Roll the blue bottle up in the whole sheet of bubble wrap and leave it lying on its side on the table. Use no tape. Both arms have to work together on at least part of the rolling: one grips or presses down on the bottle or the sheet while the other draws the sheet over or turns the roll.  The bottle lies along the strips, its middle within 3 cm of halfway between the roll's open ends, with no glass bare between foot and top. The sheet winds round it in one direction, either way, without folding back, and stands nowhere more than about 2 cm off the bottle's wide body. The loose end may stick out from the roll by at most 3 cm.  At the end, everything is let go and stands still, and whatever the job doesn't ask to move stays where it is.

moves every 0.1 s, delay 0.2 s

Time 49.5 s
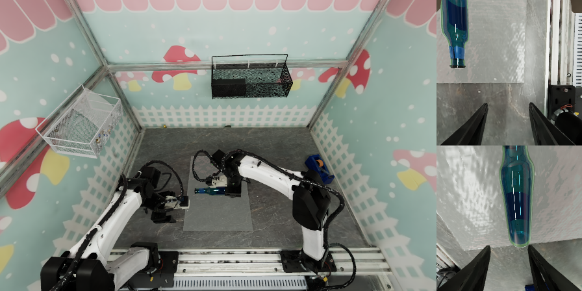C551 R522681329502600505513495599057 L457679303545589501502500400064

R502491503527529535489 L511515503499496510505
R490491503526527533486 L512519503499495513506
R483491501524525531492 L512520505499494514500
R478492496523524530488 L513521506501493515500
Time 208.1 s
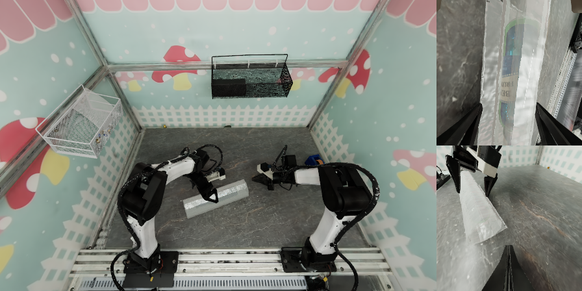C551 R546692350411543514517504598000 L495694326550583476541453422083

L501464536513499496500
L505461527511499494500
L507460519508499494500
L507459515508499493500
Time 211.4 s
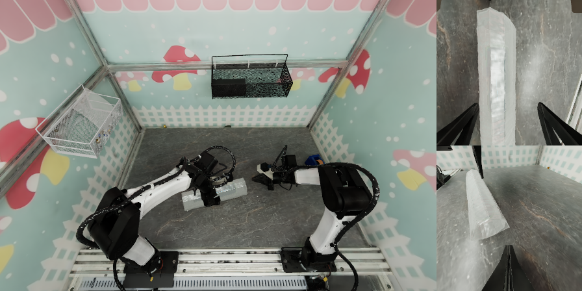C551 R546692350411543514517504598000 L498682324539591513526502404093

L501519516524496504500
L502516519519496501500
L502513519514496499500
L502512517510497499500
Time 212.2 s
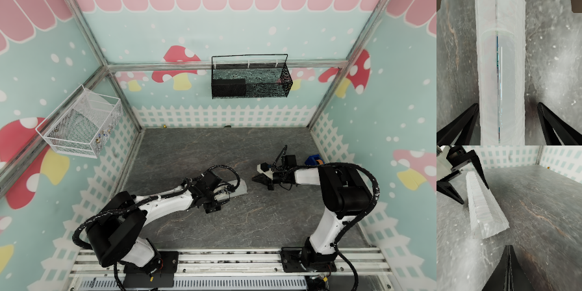C551 R546692350411543514517504598000 L497694328532587538525531408091

L498509504504499502486
L498509502503499502480
L497511501503499503486
L496511500502499503477
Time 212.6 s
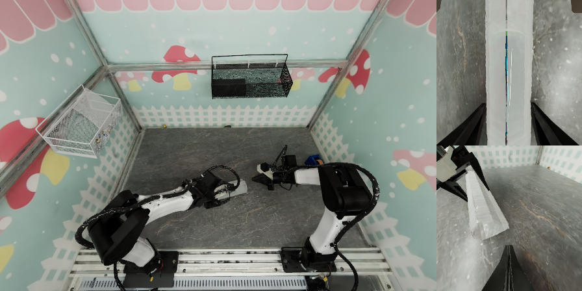C551 R546692350411543514517504598000 L498694331533584544525537410067

L493515496501498505482
L492514496500498505483
L492514496499498505483
L492514495498498504490
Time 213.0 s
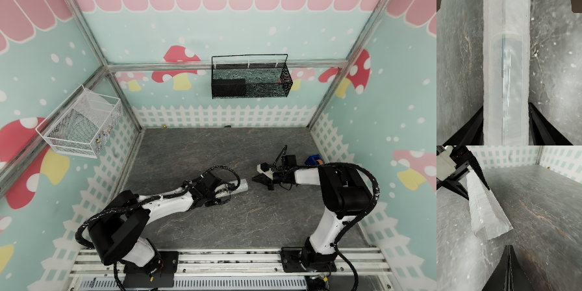C551 R546692350411543514517504598000 L499694332534581547525540412061

L492514495498498504490
L492514495498498504490
L492513495497498504490
L492513494497498504490
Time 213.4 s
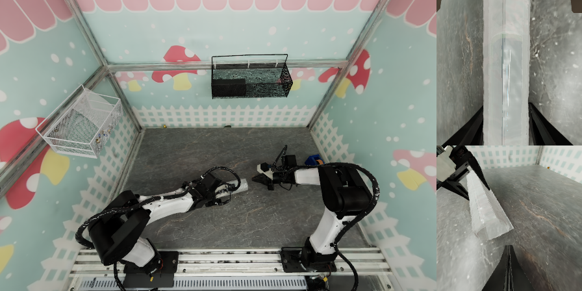C551 R546692350411543514517504598000 L499694333534581549525542413061

L492513494496498504490
L492513494496499504490
L492513494496499504490
L492513494496499504490
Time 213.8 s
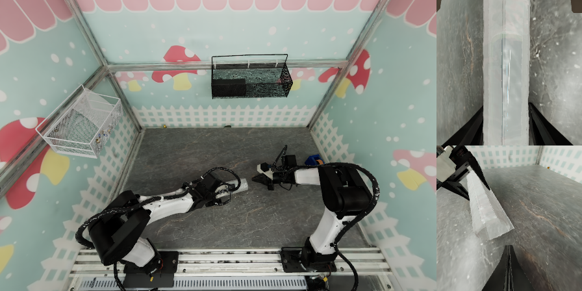C551 R546692350411543514517504598000 L499694333534580549525543413061

L493513493496499504490
L492513493496499504490
L493510494488499502490
L493507495480499500490
L496505494473500498490
L496504492469500496490
L495506487467500496490
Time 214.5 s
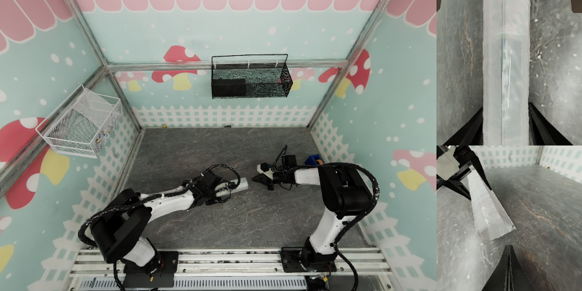C551 R546692350411543514517504598000 L499694334535582545526537411060

L495506484466501495490
L496508482466502495490
L497508480465502494490
L498509477464503494490
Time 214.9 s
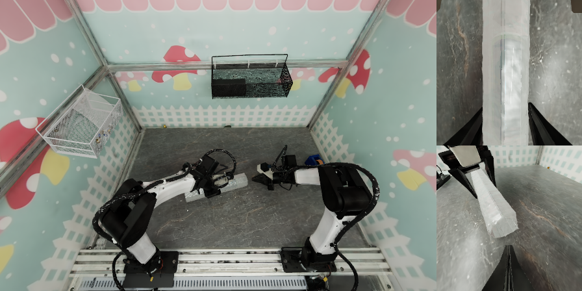C551 R546692350411543514517504598000 L499692337540588525529514405060

L499509474462503493490
L499510471461503493490
L498511469460503493490
L498511467467503496490
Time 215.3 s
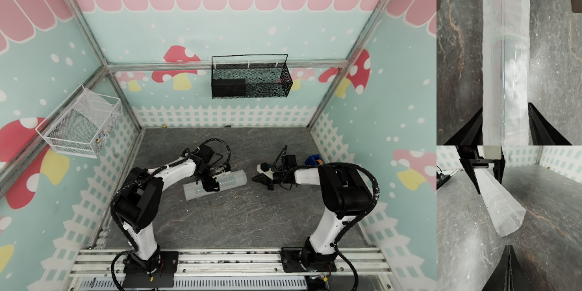C551 R546692350411543514517504598000 L498691340547588504529488405060

L498511465475503498490
L497511465482504501490
L496511470486504503490
L496511476489503504490
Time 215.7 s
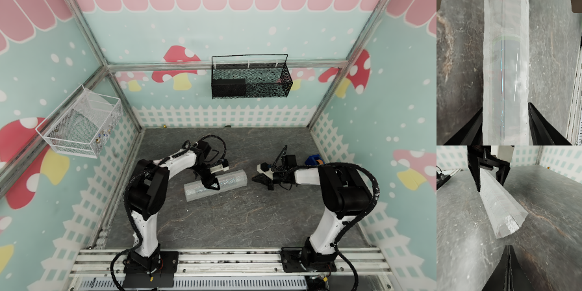C551 R546692350411543514517504598000 L499691339554583486528467410059

L495511480491503505490
L495510483493502505490
L494510486494502505490
L494510488495502505490
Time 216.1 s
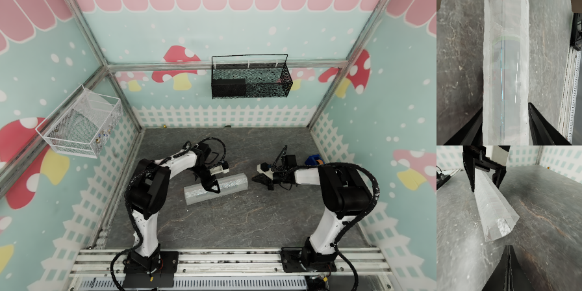C551 R546692350411543514517504598000 L499691335556581480526460412059

L494510489496502506490
L494509491497502505490
L494509492497502505490
L494509493498501505490
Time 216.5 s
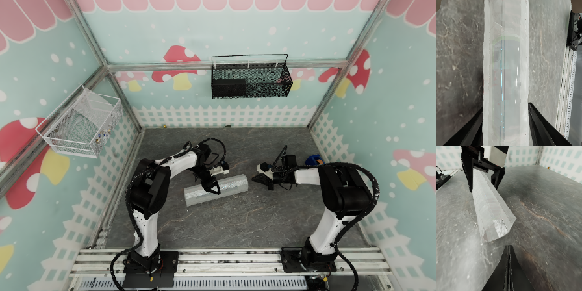C551 R546692350411543514517504598000 L500691334556580478525458413059

L494509493498501505490
L494509494498501505490
L494509494498501506490
L494509494498501506490
L494509494498501505490
L494508494498501505490
L494509495499501505490
L494508495499501505490
L494508495499501505490
L494508495499501505490
L497504497499501503514
L499500498499500500500
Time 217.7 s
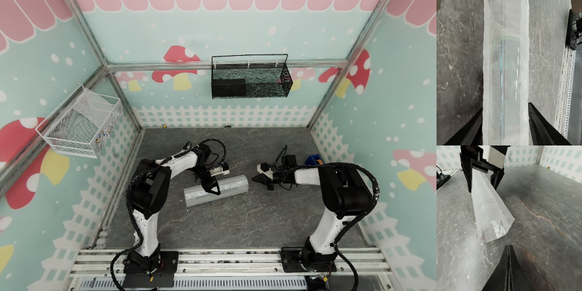C551 R546692350411543514517504598000 L500692333556580477525457413059

L500499499500500500506
L503489506503500497500
L505486509504500496504
L505485509504500496507
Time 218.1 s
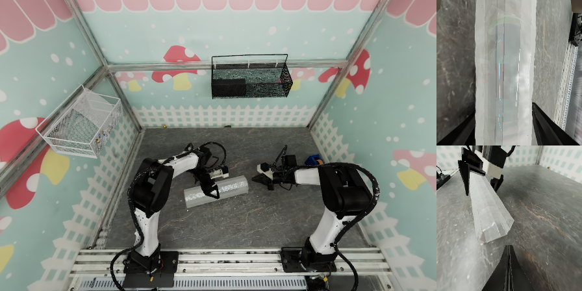C551 R546692350411543514517504598000 L498695331552581473526455415070

L505485510505500496514
L505485512505499496510
L504484514506499497515
L503484517507499497511
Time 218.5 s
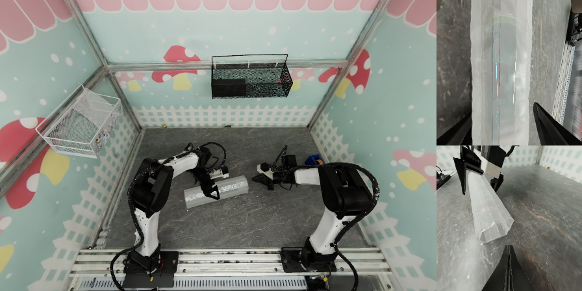C551 R546692350411543514517504598000 L498694330553580471525452416081

L503478522508499497506
L502473528509499498500
R502499500500500500516 L502464529509500497500
R504499501500500500516 L501457528508500496500
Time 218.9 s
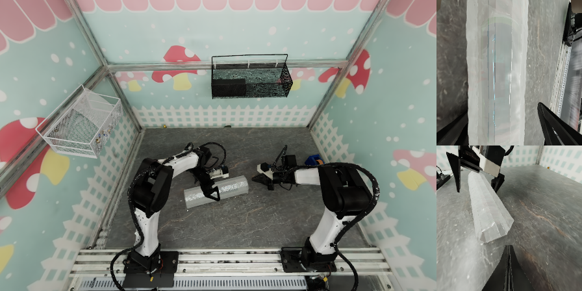C551 R546692350411543514517504598000 L498693330552580469526451417093

R508498502500500500529 L494457520510499495500
R512496503500499500518 L489458514512498495500
R516494504501499501526 L479459507517497495500
R518494503500498501517 L474452506524496493500
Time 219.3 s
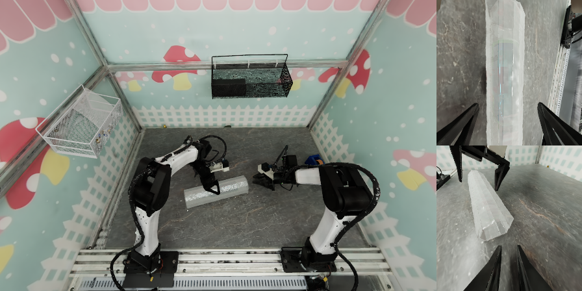C551 R548692350411544514518505598028 L497687334551581472526454415093

R519496500499498501525 L469452507528496490500
R519497498498498502517 L469457512531496488500
R512501495497498502509 L468467513529497487500
R505504493496497502500 L468473513527498487500
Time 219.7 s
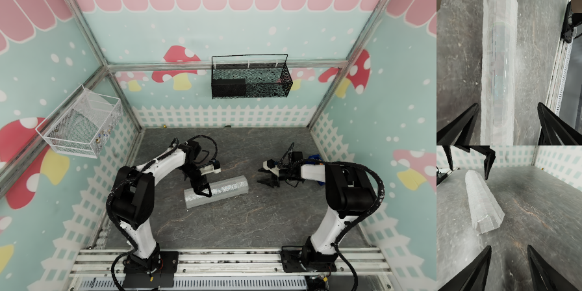C551 R555689354412544517519501598061 L487681329553583482529462412093

R499504493497497502500 L467475512526499486500
R498503496498498502500 L467475509527500485500
R497502497498498502500 L464475506527501484500
R498502497498499502500 L462476503527502484500
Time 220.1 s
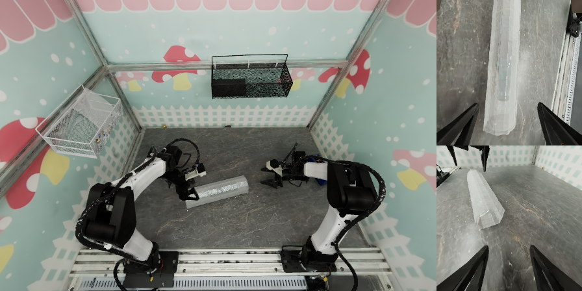C551 R557689353412545516518502598065 L473681327558581496532472409093

R498502498498499502500 L459479502527503484500
R499501499 L456483498527504485500
L453488493526505485500
L451491490526505486500
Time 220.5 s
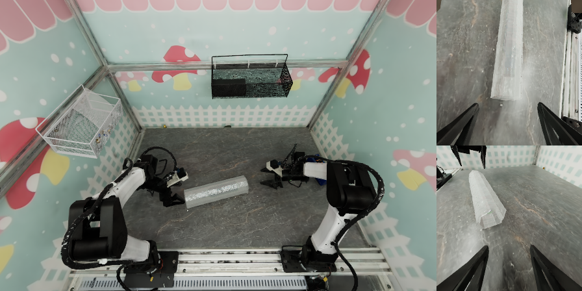C551 R557689352411544514518503598065 L458682324567574509533481408093

L470490494521506489500
L489487500517507493500
L503482505515507496500
L504481508513503497500
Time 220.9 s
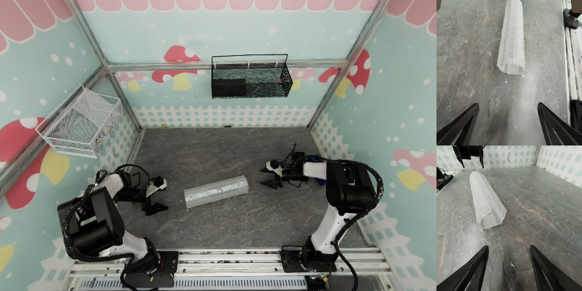C551 R557689352411543514517504598065 L442684319575564518533488406093

L502483510511501498500
L501484510509499498500
L500485510508499498500
L499487508506499499500
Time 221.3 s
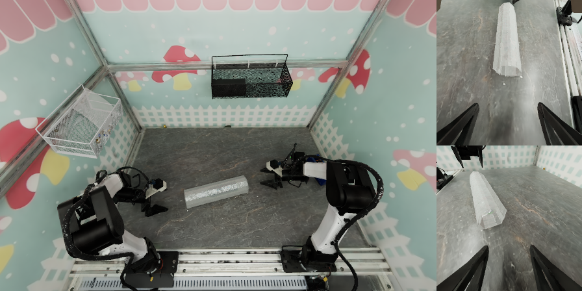C551 R557689352411543514517504598065 L443683318577561518527493404093

L498491507505499500500
L498495504
L498498502
L498500501
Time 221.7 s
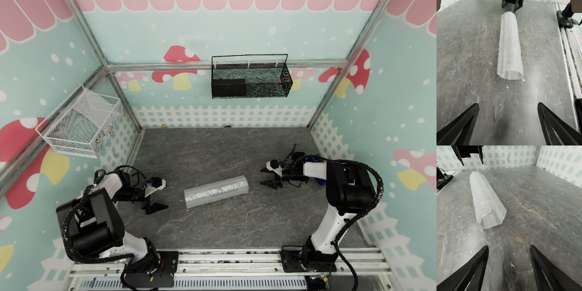C551 R557689352411543514517504598065 L444680320578559521528498404093

hold
hold
hold
hold
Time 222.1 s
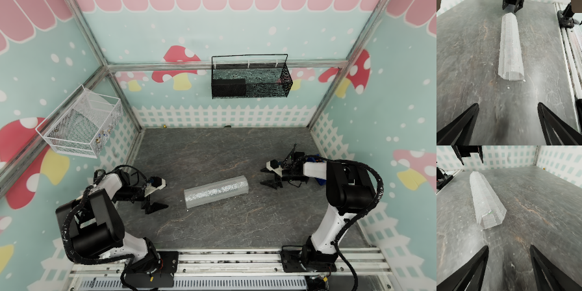C551 R557689352411543514517504598065 L444680321578559522528499404093

hold
hold
hold
hold
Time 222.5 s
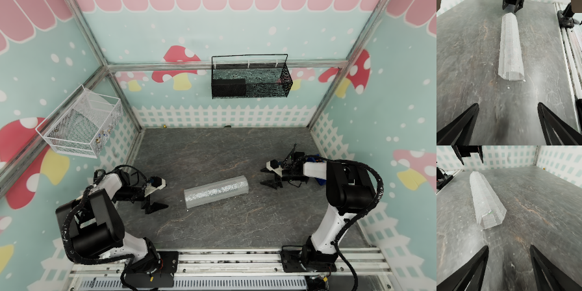C551 R557689352411543514517504598065 L444680321578559522528499404093

hold
hold
hold
hold
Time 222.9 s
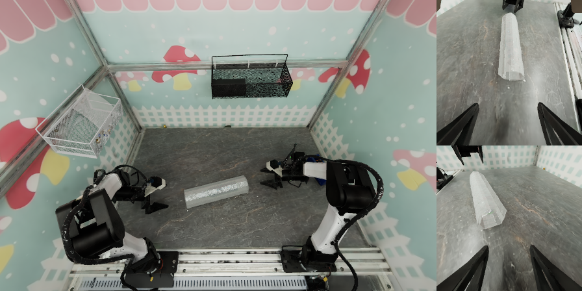C551 R557689352411543514517504598065 L444680321578559522528499404093

done
